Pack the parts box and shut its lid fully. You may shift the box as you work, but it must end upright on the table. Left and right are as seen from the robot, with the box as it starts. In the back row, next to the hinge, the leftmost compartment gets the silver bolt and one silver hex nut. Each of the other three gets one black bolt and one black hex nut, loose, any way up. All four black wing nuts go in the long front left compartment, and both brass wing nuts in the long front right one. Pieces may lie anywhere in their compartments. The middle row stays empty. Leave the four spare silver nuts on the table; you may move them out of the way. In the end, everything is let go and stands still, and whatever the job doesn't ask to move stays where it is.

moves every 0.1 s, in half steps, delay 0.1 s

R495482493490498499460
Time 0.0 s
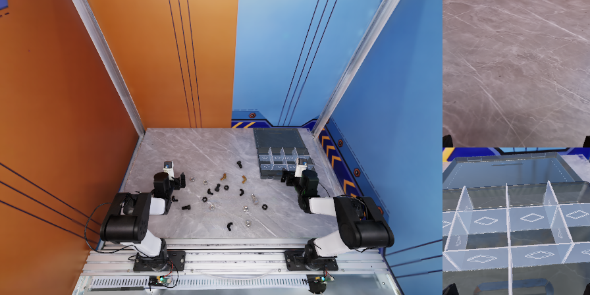C550 R593698379507541591600502491096 L437702376498543590600504500095

R488464488480498495460
R473454476473496494467
R460456466467494491486
R451494443453494489493
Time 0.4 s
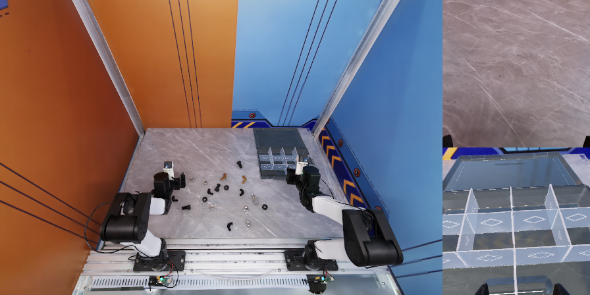C550 R590691378505546589600501493048 L437702376498543590600504500095

R452524427441496488500
R452530421437496487500
R455522419439498488500
R457514417443498488500
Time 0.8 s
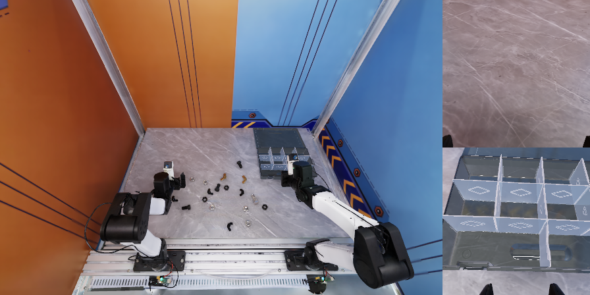C550 R580691369502566575600495502044 L437702376498543590600504500095

R457510415445498488500
R459510416445498488500
R459514418445498488500
R461520416443496488500
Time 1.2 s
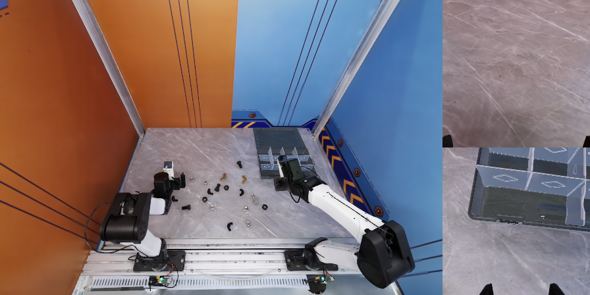C550 R569691359500582557599493509044 L437702376498543590600504500095

R459522416445496490500
R459526418445494492500
R457530419446492495500
R472522440460496496500
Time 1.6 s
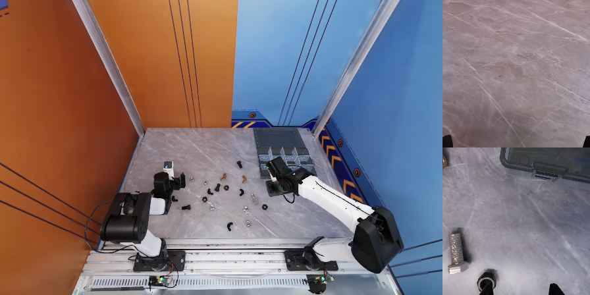C550 R561695349502594535598492517044 L437702376498543590600504500095

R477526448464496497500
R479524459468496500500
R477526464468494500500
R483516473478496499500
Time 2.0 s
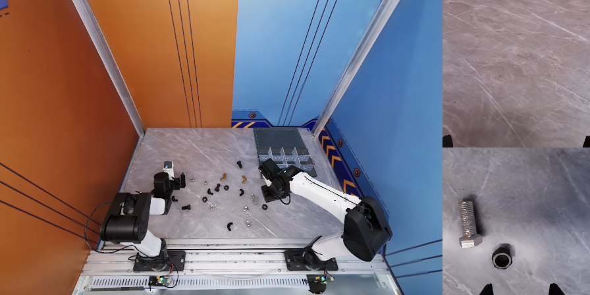C550 R557700342502598518598494521044 L437702376498543590600504500095

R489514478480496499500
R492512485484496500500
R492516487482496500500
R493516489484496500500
